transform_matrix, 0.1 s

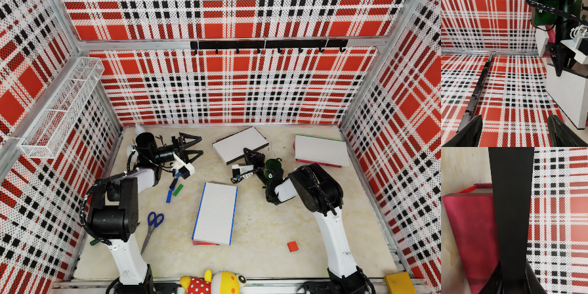R 525 -51 79, 87 49 -5, 5 2 100, 16. L 433 138 232, 29 -96 -1, -2 0 -100, 70. Camera -112 57 890, 63 0 -77, -1 -100 -1
right matrix: -0.491 0.046 0.870 0.525 0.871 0.016 0.491 -0.051 0.009 0.999 -0.047 0.079; gripper: 0.016
left matrix: -0.957 -0.022 0.289 0.433 -0.289 0.001 -0.957 0.138 0.021 -1.000 -0.007 0.232; gripper: 0.070

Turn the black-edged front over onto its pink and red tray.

right matrix: -0.452 0.021 0.892 0.534 0.892 0.007 0.452 -0.059 0.003 1.000 -0.021 0.078; gripper: 0.000
left matrix: -0.957 -0.022 0.290 0.433 -0.290 0.001 -0.957 0.138 0.021 -1.000 -0.007 0.232
